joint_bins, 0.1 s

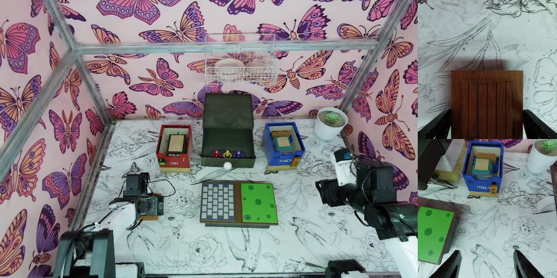R joints 4 44 56 -56 -3 -3, 233 -281 255, 71 9 -70, 14 -99 0, 60. L joints 1 76 29 -18 0 1, 273 306 33, 43 0 -90, 0 -100 0, 80. Camera -123 71 906, 64 0 -77, -1 -100 -1

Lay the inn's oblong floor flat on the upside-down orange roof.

128 128 128 128 128 128 165 123 127 146 108 127 124 204
